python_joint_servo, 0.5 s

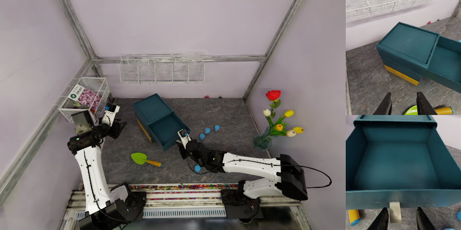R joints 65 77 47 -2 29 13, 241 14 194, 75 47 -48, 54 -84 3, 33. L joints 26 59 73 -57 45 34, 281 306 331, 75 -42 -51, -48 -88 1, 34. Camera -126 70 891, 62 -2 -78, -2 -100 1
right.servo_j([1.139, 1.347, 0.823, -0.037, 0.507, 0.234])
right.gripper.move(0.033)
left.servo_j([0.454, 1.036, 1.269, -1.000, 0.782, 0.599])
left.gripper.move(0.034)

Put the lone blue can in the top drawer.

right.servo_j([1.176, 1.245, 0.798, -0.164, 0.479, 0.260])
right.gripper.move(0.036)
